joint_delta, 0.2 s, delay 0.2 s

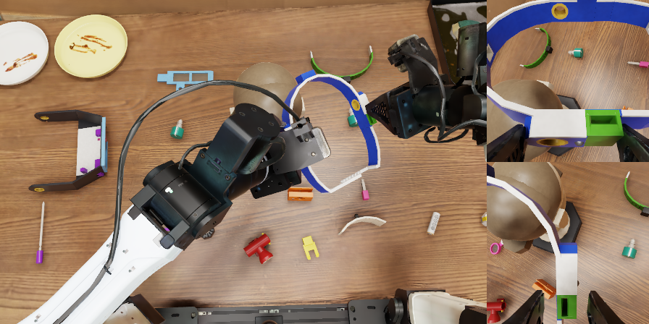R joints -1 83 92 -72 -28 -18, 331 -180 290, 43 44 -79, 46 -86 -23, 30. L joints -45 76 78 -43 1 29, 266 -24 297, 51 -56 -66, -86 -36 -36, 60. Camera 36 34 888, 33 1 -94, -3 -100 -3

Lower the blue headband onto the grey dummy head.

R498500506498494494501 L500500500501500500459
